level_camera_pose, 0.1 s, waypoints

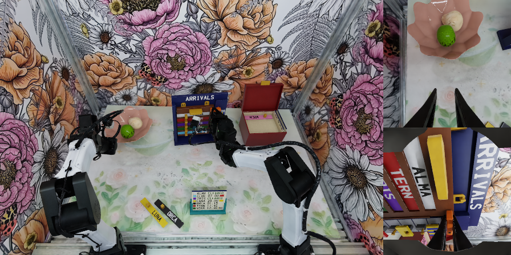R 112 658 658, -12 -1 99, 6 -100 0, 11. L -327 744 522, 5 85 53, 99 1 -10, 29. Camera 887, 1 76 65, 100 -2 0
R528665415488499599506400500011 L418686381505585553599501490029

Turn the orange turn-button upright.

R530661415487499599565424507007 L418686381506585553599500489030
